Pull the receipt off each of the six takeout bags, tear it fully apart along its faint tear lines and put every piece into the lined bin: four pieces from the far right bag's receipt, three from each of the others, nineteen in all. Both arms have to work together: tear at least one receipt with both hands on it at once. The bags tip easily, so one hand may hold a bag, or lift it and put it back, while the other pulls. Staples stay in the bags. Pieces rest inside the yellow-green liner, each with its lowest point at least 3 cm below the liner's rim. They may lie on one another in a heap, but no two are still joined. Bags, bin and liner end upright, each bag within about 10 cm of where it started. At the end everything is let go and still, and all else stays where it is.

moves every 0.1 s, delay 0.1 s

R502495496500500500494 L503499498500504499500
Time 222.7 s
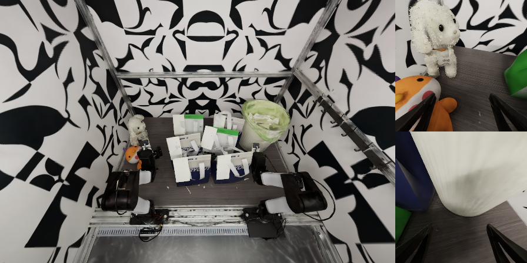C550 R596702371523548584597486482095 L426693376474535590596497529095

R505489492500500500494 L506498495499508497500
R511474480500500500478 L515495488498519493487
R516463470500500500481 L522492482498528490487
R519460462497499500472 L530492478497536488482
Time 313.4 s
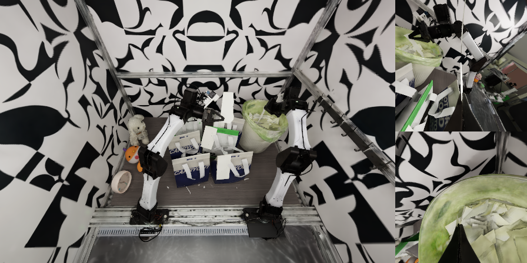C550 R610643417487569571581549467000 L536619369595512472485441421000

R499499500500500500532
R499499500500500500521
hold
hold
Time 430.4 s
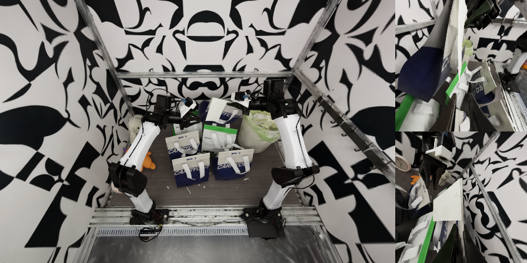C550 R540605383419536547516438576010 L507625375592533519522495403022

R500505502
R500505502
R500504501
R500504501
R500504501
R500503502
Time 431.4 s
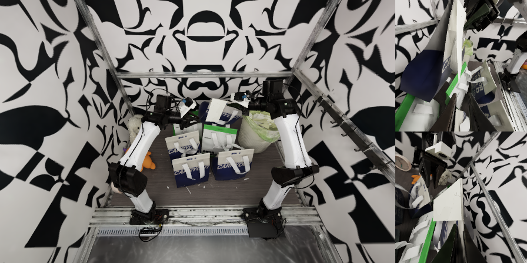C550 R540607383420537546516439577010 L507625375592533519522495403022

hold
L505500506499502497500
L509501513498504494500
L514502514498505494500
L516503512499505494500
L518500506500503496500
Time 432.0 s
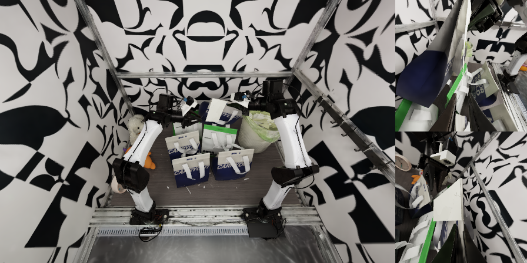C550 R540607383420537546516439577010 L510628379594530514518491402022

L520497503502502497500
L522498503502501498500
L523501505
L518503505
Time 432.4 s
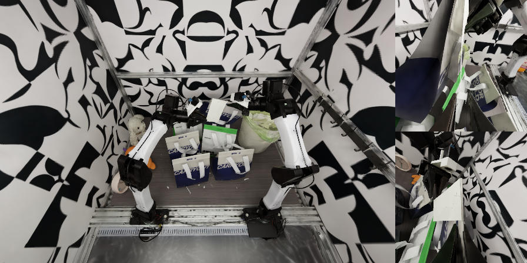C550 R540607383420537546516439578010 L518627378596527510513491401022

L513503505501496500500
L505501505501496500500
L501503506501496500500
L498505506500496501500
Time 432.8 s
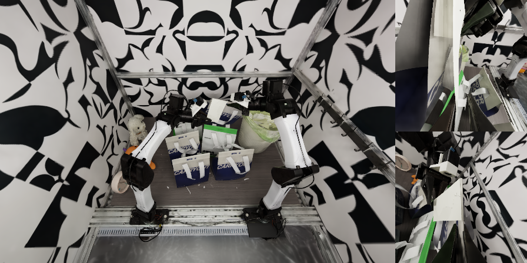C550 R540607383420537546516439577010 L521627378596526509512491401022

L498506505500496501500
L497506505500496501500
L497506504500496501500
L497503503500497501500
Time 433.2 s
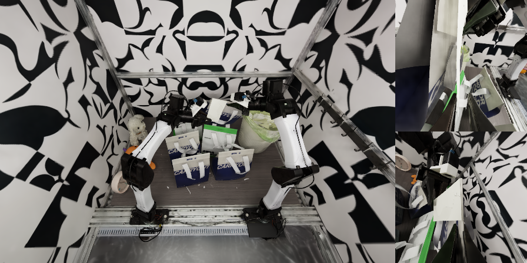C550 R540607383419537546516439577010 L521629379596527511514490401022

L498497501
L498494500
L498494499
L498494498
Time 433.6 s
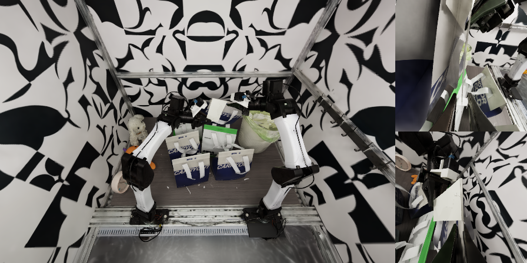C550 R540607383419537546516439577010 L521630380595527512516490402022

L499494497
L500495497
L500497498
hold
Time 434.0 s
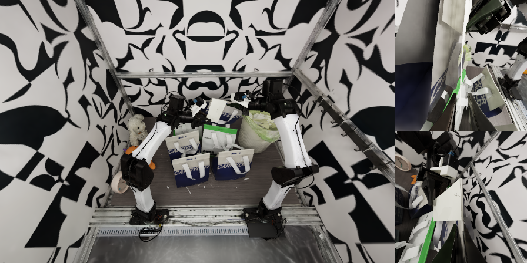C550 R540607383419537546516439577010 L521628379595527513516491402022

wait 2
L499497500
L499494501
L499494500
L500496500
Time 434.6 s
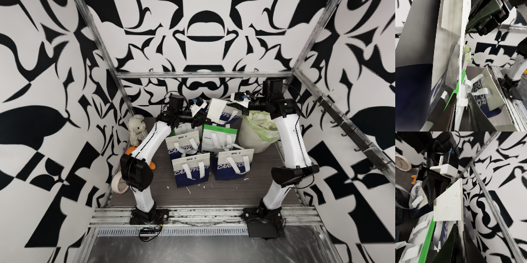C550 R540607383419537546516439577010 L521627379596526513516492402022

L500501500498500501479
L500502500498500501479
L501502500498500501493
L500502501
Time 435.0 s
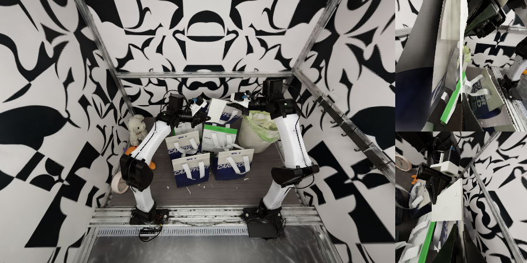C550 R540606383419537546516438577010 L521626378596526513515492401000

L500502501
L500503502
L501504502
L501506502
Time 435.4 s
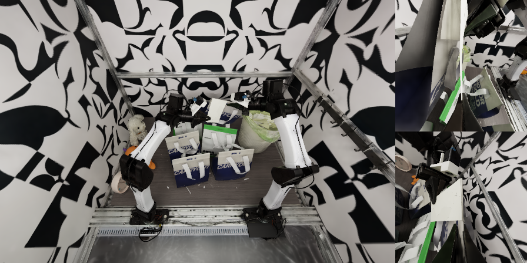C550 R540606383419536546516438577010 L521626378596527512515491402000

L501512502
L500519501
L500525499
L499529496
R500495500 L499525489
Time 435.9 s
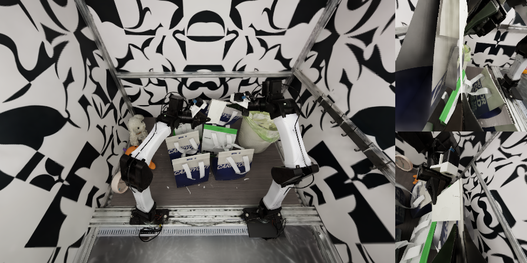C550 R540608383419538545516440578010 L521630378596527513515491402000

R500494499 L498514482
R501500501500501501491 L493496474500501496500
R502507504498501500491 L488483469497502494500
R504523511494503499491 L477472476486502490500
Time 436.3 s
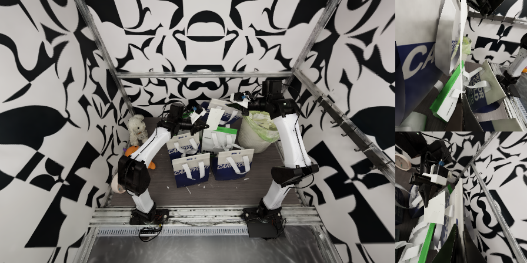C550 R540608384420538546516439578010 L519638374595530513518486403000

R506535516491505497491 L469468482475504487500
R508546522488507496491 L462470488467505486500
R512560524483509494491 L462470488463506485500
R515572526478511493491 L473473485469507487500
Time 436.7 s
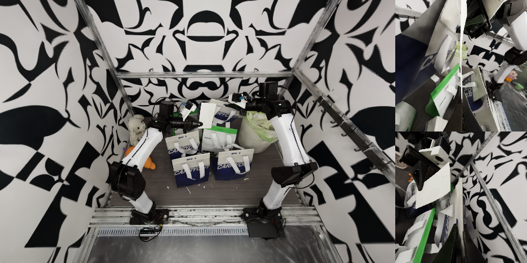C550 R540613389420537547517439578010 L507628373597521510517461409000

R517581530475513492491 L482479484475508489500
R517588531472514491491 L491485484484508492500
R517592530470514491491 L496488486491507495500
R515580526475511492492 L498491489496505496500
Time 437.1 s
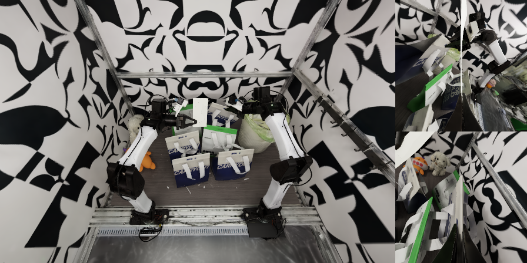C550 R544634399428551547523453585009 L503625371599515503511443419000

R512566521480509494492 L499492491498504497500
R510555517483507495492 L499495492499504497500
R509547515485507496492 L499495492501504498500
R508534510489506497492 L499496494501503498500
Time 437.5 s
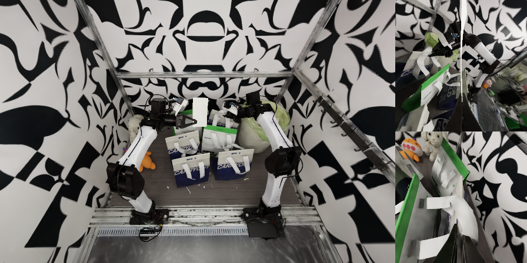C550 R547652406435563543527467590009 L503624370599513501509440420000

R507521507492504498492 L499497495
R506517504493503498492 L499498497
R506517503493502498492 L499499498
R506517501494502498530
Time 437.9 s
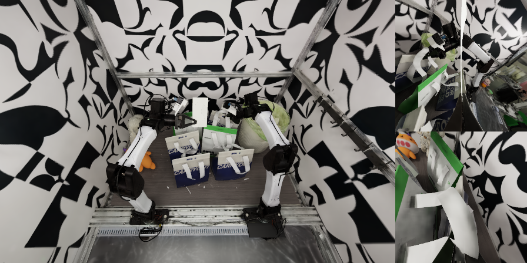C550 R547653408436564543530469590009 L503623368599512499506441419000

R505518500494501498530 L500503501
R505517499494501498523 L500503501
R504517498494501498500 L500502501
R503515496495500498500
